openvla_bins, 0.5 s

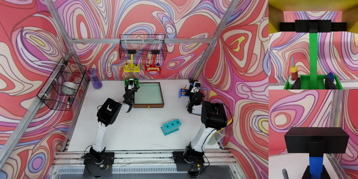R 496 -28 953, 21 -75 62, 98 16 -15, 14. L -24 -71 955, 0 -88 48, 100 1 1, 32. Camera 885, -1 -64 -77

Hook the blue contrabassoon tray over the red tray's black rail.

96 123 116 127 125 127 0 116 163 101 113 127 131 91
